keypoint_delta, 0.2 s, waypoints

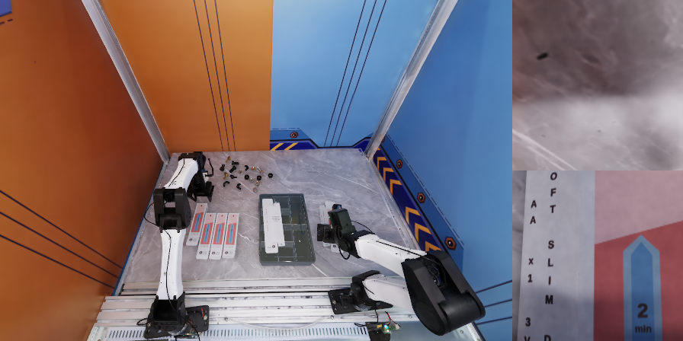R 291 836 403, 6 82 57, 99 1 -12, 94. L -277 821 568, -1 100 -9, 100 0 -3, 65. Camera 847, -2 74 67, 100 3 0

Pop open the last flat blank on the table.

R500500498539503492461501502 L499500500463500501541500499
